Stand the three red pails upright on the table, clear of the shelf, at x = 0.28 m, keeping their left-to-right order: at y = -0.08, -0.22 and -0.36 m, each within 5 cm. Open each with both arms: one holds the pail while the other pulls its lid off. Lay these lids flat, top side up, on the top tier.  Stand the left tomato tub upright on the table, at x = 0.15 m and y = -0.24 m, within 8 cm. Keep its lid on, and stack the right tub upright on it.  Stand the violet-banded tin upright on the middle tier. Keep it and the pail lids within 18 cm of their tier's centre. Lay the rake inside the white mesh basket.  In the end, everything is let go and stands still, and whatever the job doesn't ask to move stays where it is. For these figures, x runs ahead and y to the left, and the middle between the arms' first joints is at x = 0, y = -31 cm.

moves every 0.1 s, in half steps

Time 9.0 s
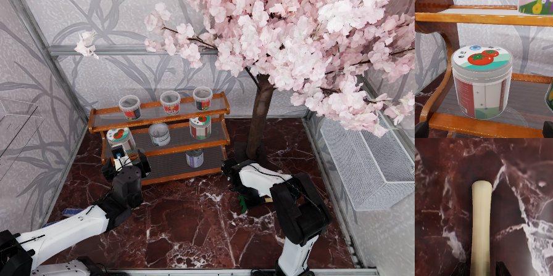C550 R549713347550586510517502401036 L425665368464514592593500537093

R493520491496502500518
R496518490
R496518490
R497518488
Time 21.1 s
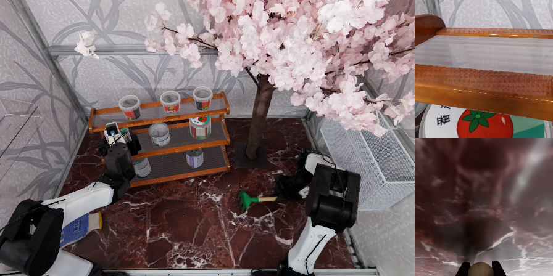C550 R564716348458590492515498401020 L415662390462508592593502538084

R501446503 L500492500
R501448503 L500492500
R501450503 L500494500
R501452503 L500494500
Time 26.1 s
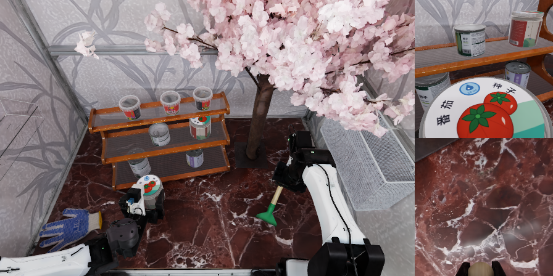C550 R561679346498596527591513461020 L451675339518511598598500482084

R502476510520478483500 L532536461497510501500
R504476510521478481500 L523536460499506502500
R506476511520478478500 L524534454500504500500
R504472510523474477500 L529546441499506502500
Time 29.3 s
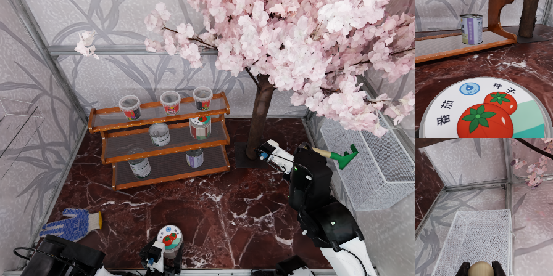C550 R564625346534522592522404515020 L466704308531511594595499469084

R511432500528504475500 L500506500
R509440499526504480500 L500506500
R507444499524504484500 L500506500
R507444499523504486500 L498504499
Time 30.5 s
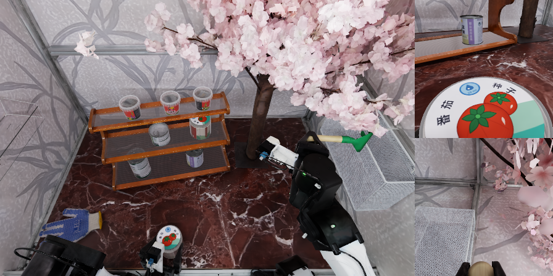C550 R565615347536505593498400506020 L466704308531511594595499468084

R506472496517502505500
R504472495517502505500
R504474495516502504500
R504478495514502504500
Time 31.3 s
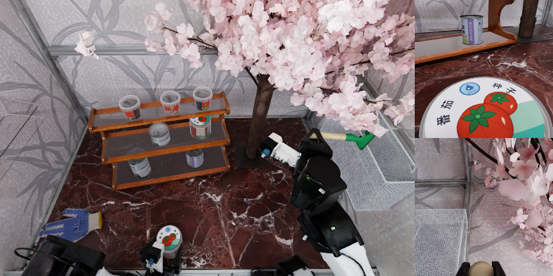C550 R566611346537498593500400498020 L466704308531511594595499468084

hold
L503502499
L503502499
R518488484502492512500 L503504499497502501514
R535472467506482522500 L503504499497502501510
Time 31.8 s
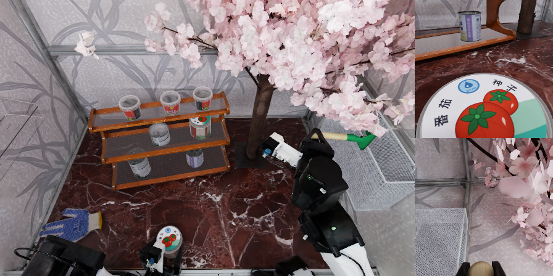C550 R568611345538499593502400498020 L465706308533514593594502466090

R531470467506482522500 L503498499501500498507
R517460459510470528500 L506482500504496491500
R502466464508456532500 L506478500505496489500
R501482477502462527500 L506480500505496489500
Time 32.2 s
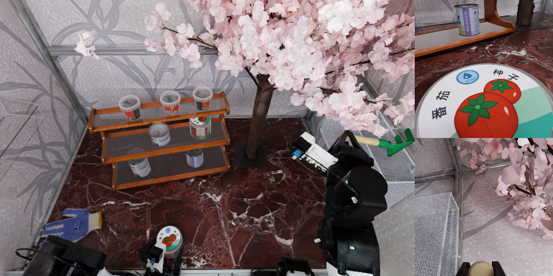C550 R581603336540494592513402488020 L465708308534516593594504465093

R490484478502454531500 L506480500505496489500
R474482480506440537500 L506482502505496489500
R501480472507448546500 L504464502503496493500
R495486481508446553500 L500446500
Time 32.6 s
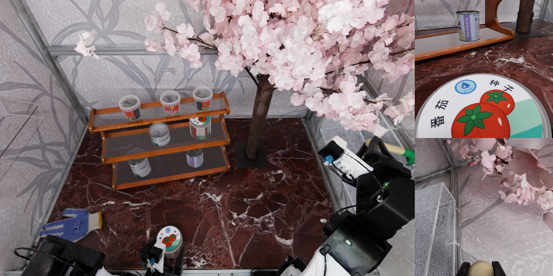C550 R590600329536495593529406484020 L467704308533513593594500467093

R486500498507444560500 L497430501
R487508505507454560500 L492430503
R492514508506466557500 L484436508502500512500
R506518507503482555500 L479436513502500516500
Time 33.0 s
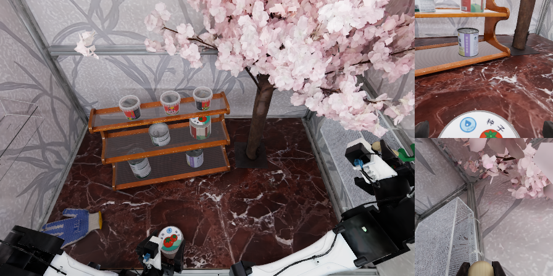C550 R593602329521499598555418487020 L467690308533512594594493467093

R516520504501492550500 L469440528499500517500
R523522503500496548500 L462444543497500518500
R525524502498500547500 L459454550494504519500
R515518500498500536500 L473482534495508522500
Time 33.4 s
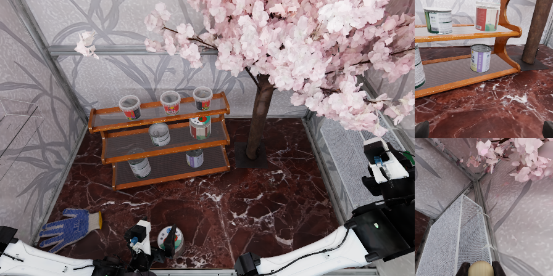C550 R597605329521503598568428487020 L461678314529512595596491472093

R513516501498500536500 L479486530494512524500
R515518500500500537500 L482480533493514523500
R520520500498502540500 L472470545491512520500
R515518500498500536500 L483476530492514514500
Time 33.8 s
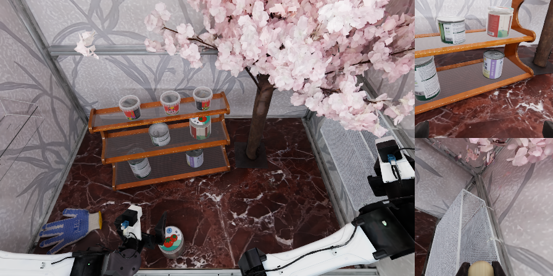C550 R602607329522506597578439486020 L453671323526515595596494474093

R515520500498502536500 L493472527491516516500
R518520499497502538500 L496470531490516518500
R527526498497504542500 L486458544488514512500
R520520498499504534500 L494466530491516507500
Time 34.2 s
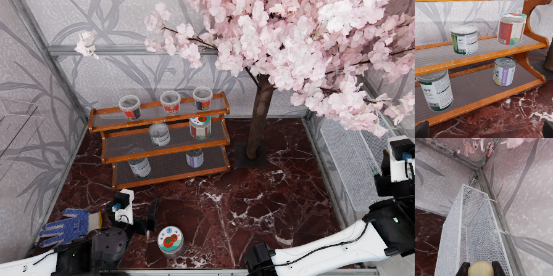C550 R605610329522510597586450486020 L447664330523518596597497477093

R520520500496506535500 L500468530491518507500
R525524502495508537500 L502472536490516509500
R531524504494510541500 L495458548489512506500
R523520503495508533500 L503466534490514502500
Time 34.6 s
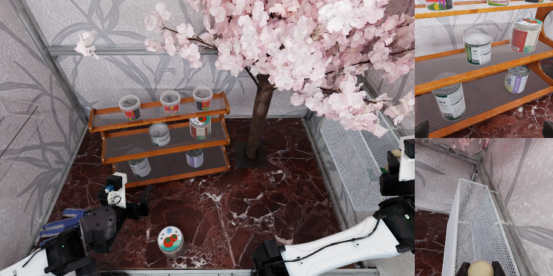C550 R610612330522515596591463484020 L442657338520522596598500480093

R523518507492510534500 L511468535491514501500
R525516513490512535500 L508470542491512501500
R529516519489514537500 L502460557491506501500
R525518513489512530500 L506464544494508498500
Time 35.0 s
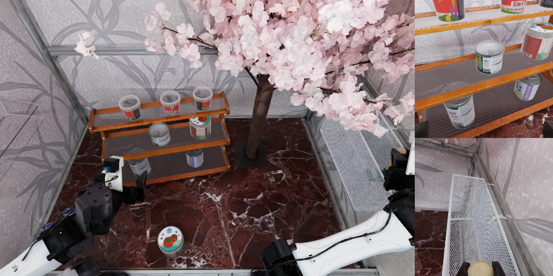C550 R614613332524521595595474482020 L438652347516527595599501483093

R524520515487514531500 L510462543495508496500
R525514519485516531500 L509462551495504496500
R526510526482516532500 L500452567495498496500
R521514517487514527500 L505458550
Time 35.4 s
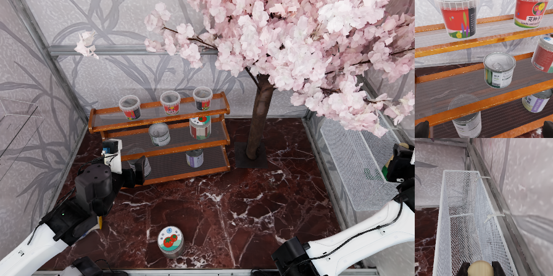C550 R617613336526529592596483478020 L436647356510530595599502489093

R522518516482514527500 L504464547497500497500
R522520516479516528500 L500462552495498496500
R524518525477516529500 L493446569498492495500
R517522516481514525500 L499458554498496495500
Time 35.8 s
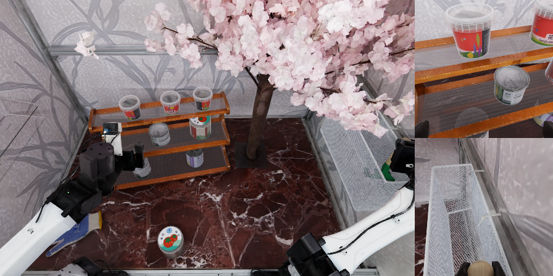C550 R621614340528539588596490474020 L434642366504533594600502495093

R515530511478512521500 L499466549498496495500
R513536505474512520500 L497466553495496496500
R511536509473510519500 L493458564496492494500
R508538506473508517500 L496464555496494494500
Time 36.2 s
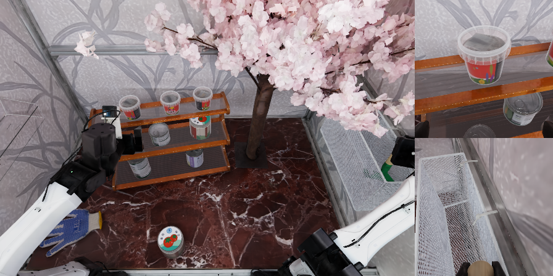C550 R623616342529549582595494470020 L432636375497534594600503502093

R506550500468506515500 L503480529499500493500
R503556497464504513500 L506494511499504493500
R502556496463500510500 L507498503499504493500
R496546494470500509500 L507496503500504494500
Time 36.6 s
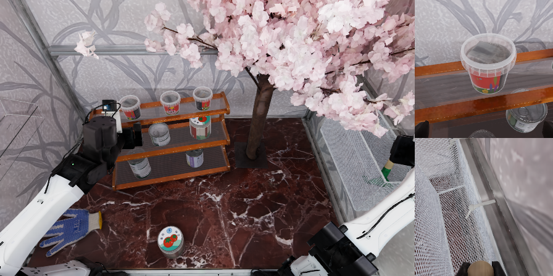C550 R625621343529559575595493469020 L431635377496535593600504503093

R495542491473500508500 L509496504501504492500
R492536492475498507500 L509494504501504492500
R492532494478498506500 L509494504501504492500
R493534497477496508500 L507494503502504494500
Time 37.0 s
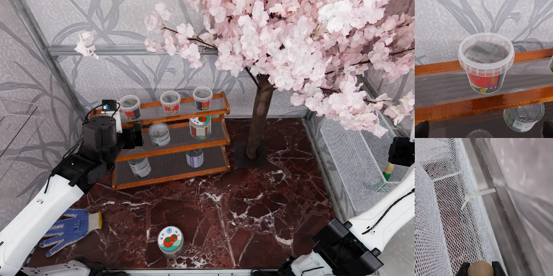C550 R626625343529567569595491469020 L432635377497536593600502502093

R493536495477496508500 L506494502
R493534497477496508500 L504496502
R491532496480496507500 L501496503
R491524496485498505500 L501496503
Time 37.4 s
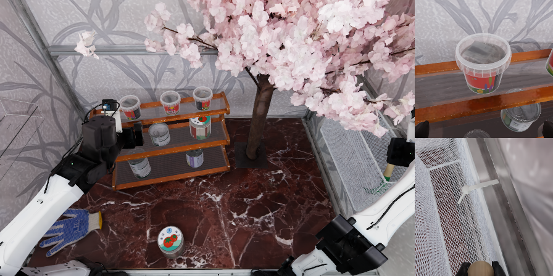C550 R626628343527573563595490471020 L432635377499536593600500501093

R489518495489498506500 L499496502
R489512495493498506500
R491512496493498506500
R490512498493498506500
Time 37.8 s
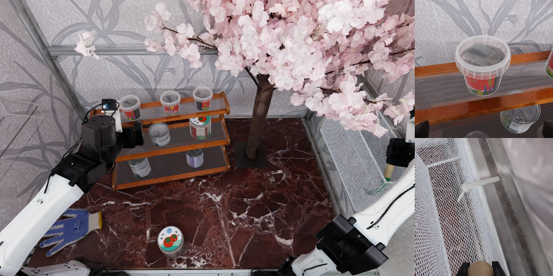C550 R626629343528573562595489471020 L433635378499535594600500501093

R490512498493498506500
R491510496495498507500
R492508494498500506500
R493508495
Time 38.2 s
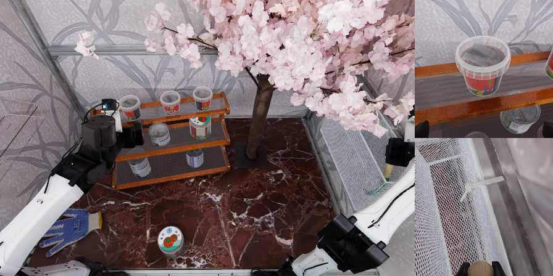C550 R626629343526574561595489472020 L433635378499535594600500501093

R493508495
R493508495
R493508495
R495506496
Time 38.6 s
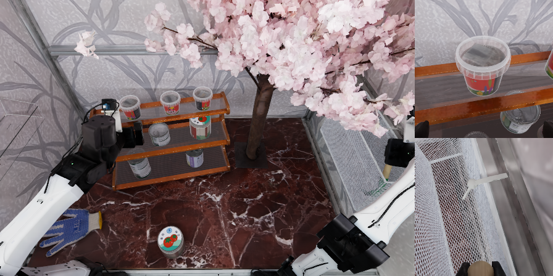C550 R625630343525575561596490473020 L433635378499535594600500501093

R497500497
R499496497
R499496497
R499496497
R499496497
R499496497
R499496497
hold
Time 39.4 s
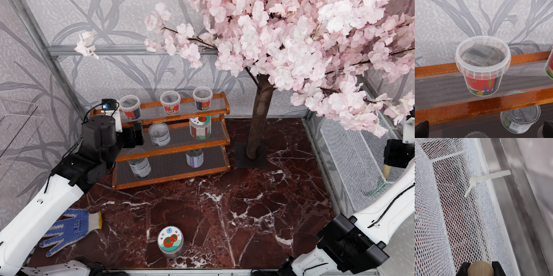C550 R625630343524576561596491473020 L432635378499535594600500501093

hold
hold
hold
hold
R502498501500500500514 L500498500
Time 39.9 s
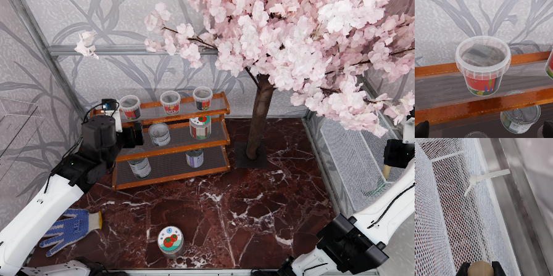C550 R625630342525576561596491472020 L432635378499535594600500501093

R502498501500500500510
R503496503501498498506
R505492509
R505492509504498495500 L498484525491500501500
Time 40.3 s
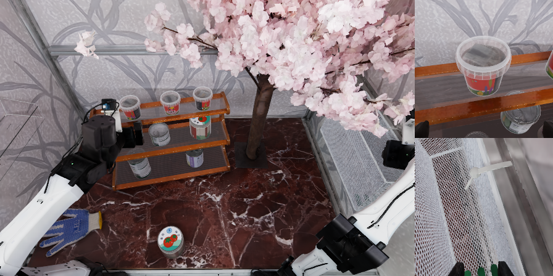C550 R624631342524577559596492472031 L432635378499535594600500501093

R505492509 L498472551480500500500
R508494508 L500474552480502500500
R508470506518504494500 L502502551477504499500
R508446506533510494500 L504532547471506501500
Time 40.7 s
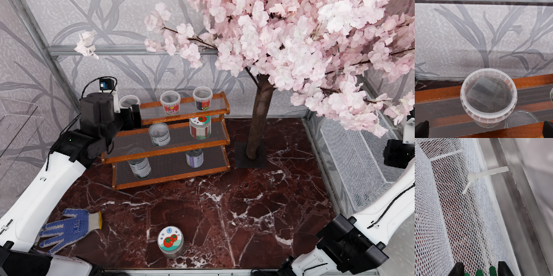C550 R625629342526575561595491471031 L431627388497539592600500504093

R505428504545514495500 L505544556476506501500
R501418503554516495500 L506554557483506499500
R482424507557510494500 L510558550487506499500
R460434512555504493500 L511550552494506500500
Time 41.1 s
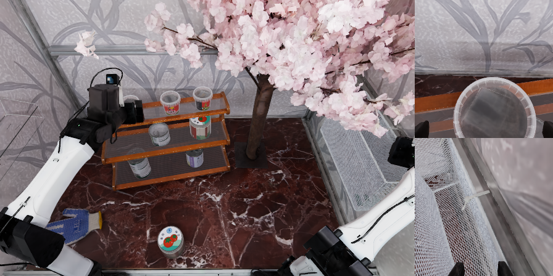C550 R623620340534558574592495461031 L430634397496547588600501504093

R437456515544494493500 L512528540498506499500
R425468514537486490500 L511510524501506498500
R418484515528482490500 L511494511503506497500
R441492516520484493500 L510488506505504498500
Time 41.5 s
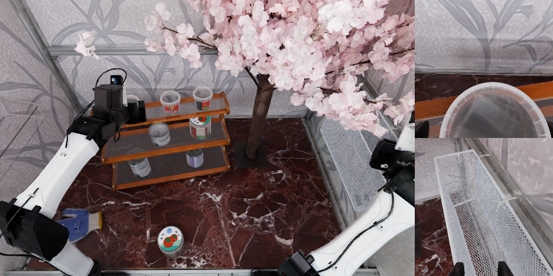C550 R610617340533544583593497465031 L430637400497549587600501503093

R444500520516484494540 L508492506503504497500
R440508525513484495540 L507496505
R424520527512482497540 L507498503
R445510516510490496523 L505500504
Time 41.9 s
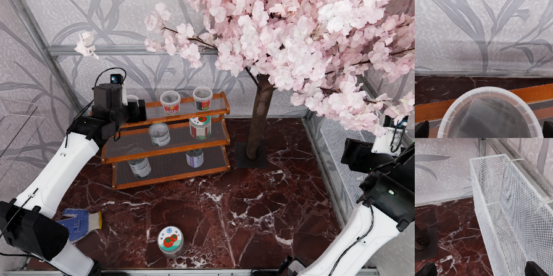C550 R600619343525539588596497474078 L431636401498548588600500502093

R453508519510492498515 L503502503500502500495
R455516529507492499500 L501504503499500502495
R442532541504488502500 L500504500499500502490
R461528531504494502500 L500502500499500502490
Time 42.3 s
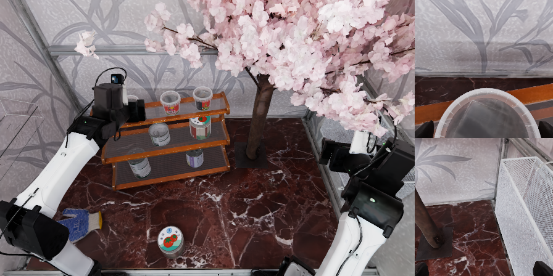C550 R587622347515537592599497485092 L432636401499547588600500501083

R465522531504498500500 L500502500500500500490
R461522536506498500500 L498502499500500500490
R445530544506492500500 L498502499500500500490
R465522533 L498502499500500500490
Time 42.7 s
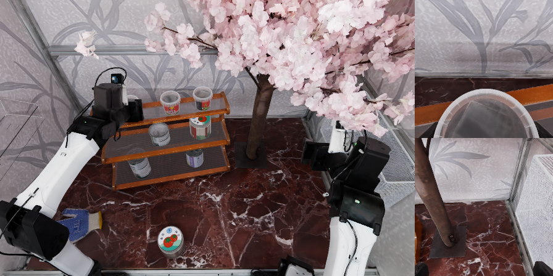C550 R578626351509536593600498491092 L432636401499547588600500501070

R469520533506500500500 L498504499500500500490
R461518536506498500500 L498502499500500500495
R443526543506494502500 L498504499500500500495
R461520536506496502500 L501502498500500500495
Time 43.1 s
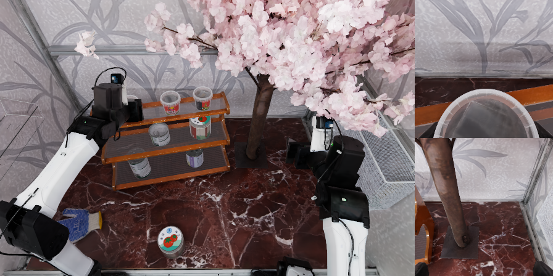C550 R567631356501536593600498500092 L431636401499547588600500501070

R466520535507500503500 L501502498500500500505
R460524539507500503500
R439532546506494502500
R458524539506498502500 L499504497
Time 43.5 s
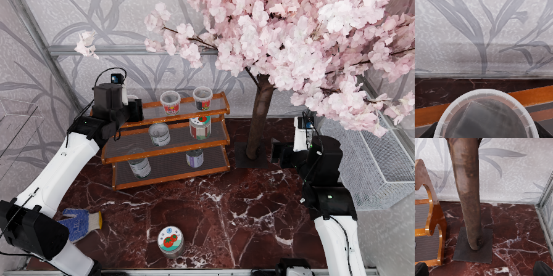C550 R558635360495535593600499505092 L431636401499547588600500501070

R462522538508500501500 L500494496
R456522538510502502500 L500484496
R436530543510496502500 L500474496
R454524537507500503500 L500474496
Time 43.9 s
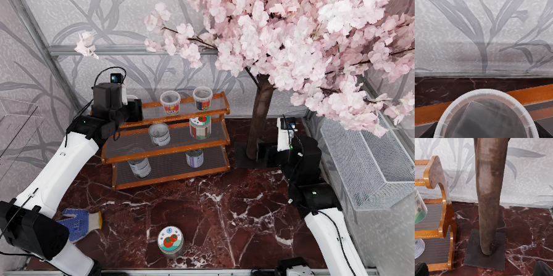C550 R547641365489534593599499512092 L431635401499547588600500501070

R458522537509504504500 L500468500
R452520536512504503500 L502468501
R434528539514500504500 L501464503
R454524533509502504500 L501470503
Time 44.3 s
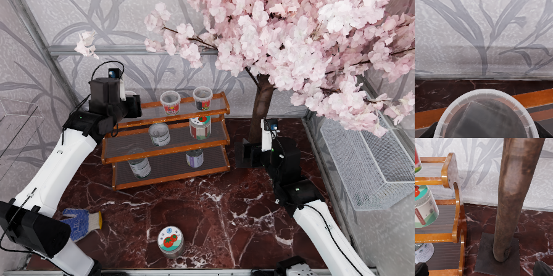C550 R537646369486532594599499515092 L431631401499547588600500501070

R456522532511506505500 L502480501
R450516531515506506500 L502492501
R431526534516504504500 L501494503
R451524529511504505500 L503492503
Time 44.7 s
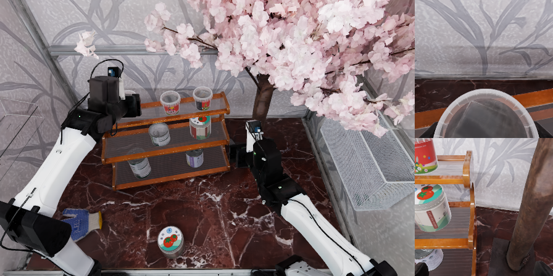C550 R527650372484529594598499517092 L431630401499548588600500501070

R453520530513506505500 L503490503
R449516528515506506500 L501490503
R430524531515504506500 L502490501
R449526524511504505500 L502494501
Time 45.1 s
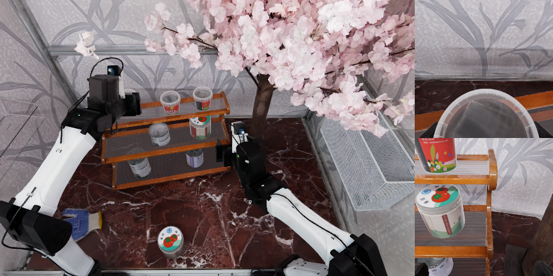C550 R517654376482525595598499519092 L431629401499547588600500501070

R452524526511506505500
R450520527515506506500
R436524529515502506500
R449520524513502505500
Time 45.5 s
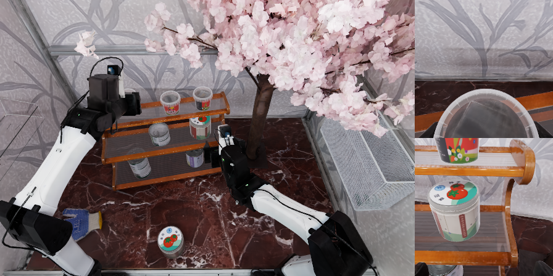C550 R508660380481523595598498520092 L431629401499547588600500501070

R458508522512504507500
R464496518514504508500
R464496519512504507500
R466498518510504506500
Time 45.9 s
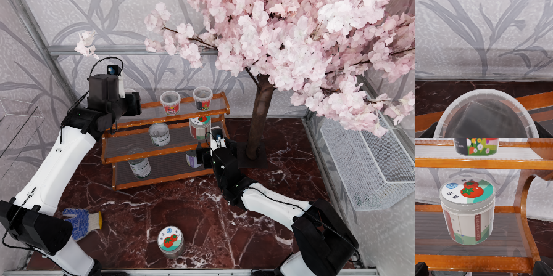C550 R502663381480520596598499521092 L431629401499547588600500501070

R471494516510504506500
R477494512510504506500
R480496511509504504500
R482498512507504503500
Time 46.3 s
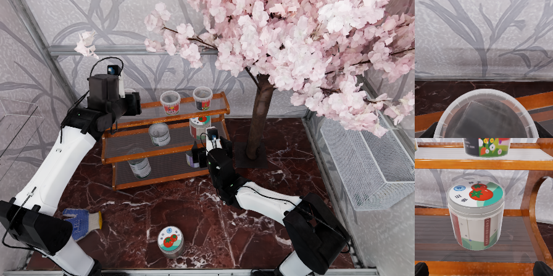C550 R498664383480518596598499521092 L431629401499547588600500501070

R480498511507502503500
R481498509507502503500
R486498507507502503500
R491498507506504502500
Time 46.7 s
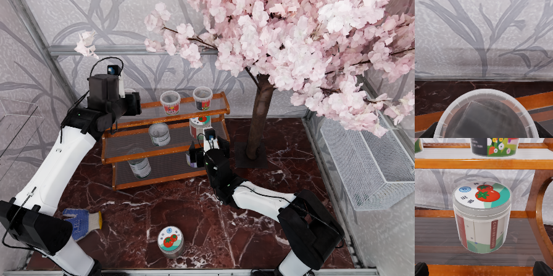C550 R496665384479516596598500521092 L431629401499547588600500501070

R493496506506504502500
R496496505
R496498505
R496498505
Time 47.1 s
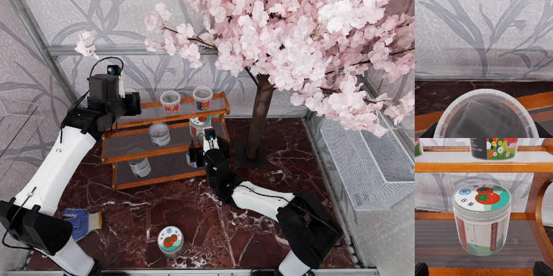C550 R496664384480515597598500520092 L431629401499547588600500501070

R496500505
hold
hold
hold
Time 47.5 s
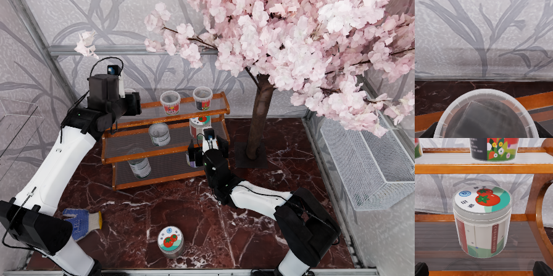C550 R495664385481514597598501519092 L431629401499547588600500501070

hold
hold
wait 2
R497502523508498501500 L500500470
R494500545518498503500 L501500440
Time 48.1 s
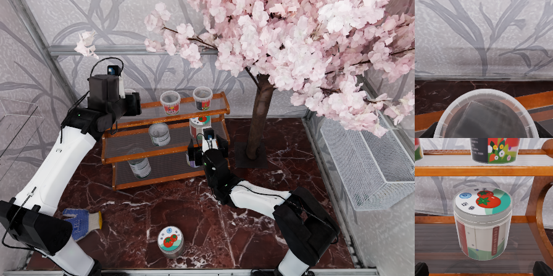C550 R495664386481512597598500519092 L431631400499548588600500501070

R495498554524498504500 L499498424
R497492558522500505500 L499480409
R497476553519498506500 L497472403505498498500
R495468548517496507500 L492482410
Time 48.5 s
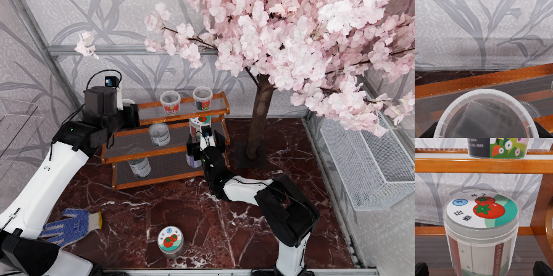C550 R493666395482504598598499518092 L432630387500548588600501500070

R494474545513496505500 L492504412501504498500
R494490545506496502500 L487526412500512500500
R493500543 L488536415498516499500
R492504549 L493538430503530499500
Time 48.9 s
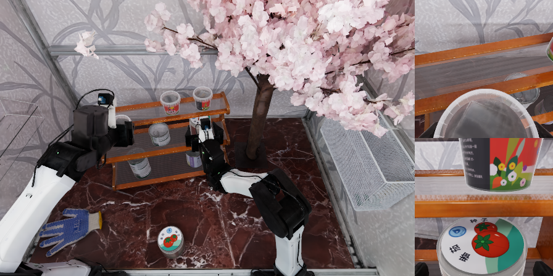C550 R492663402482498598598501518092 L430634373504550586600500495070

R492508555 L495542444505542498500
R495514543 L497534466504538500500
R501522524493496495500 L504538469506544500500
R503524508493496495500 L511540468509554499500
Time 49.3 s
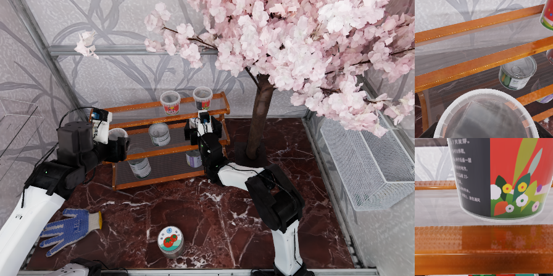C550 R491662408481497598598502519092 L427643367517551584598500480070

R502522505493498495500 L510534472509544499500
R502520505493498495500 L510534465509548499500
R504520506493498495500 L517534464512556498500
R503518503495498496500 L516528468510548498500
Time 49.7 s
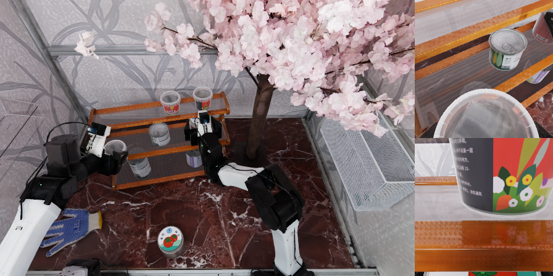C550 R491663408481498598598501519092 L424652362532552579593499464070

R503514503497498497495 L512536462510550498500
R500510500496500498495 L518540458512558498500
R498506499498500499490 L518532462510550498500
R501504498498500499490 L513540458510552498500
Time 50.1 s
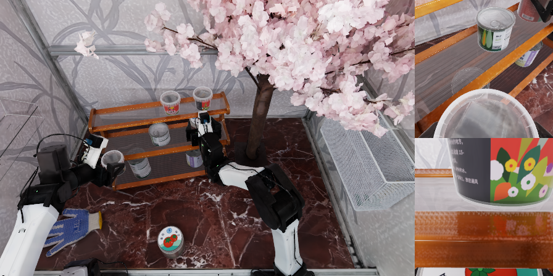C550 R491664409480500598598500520085 L421659359544552574586498450070

R501500498500500500490 L516544451510558498500
R501500498500500500490 L517544455505550498500
R501500498500500500495 L515556450502552496500
R501500498500500500495 L517560444502558494500
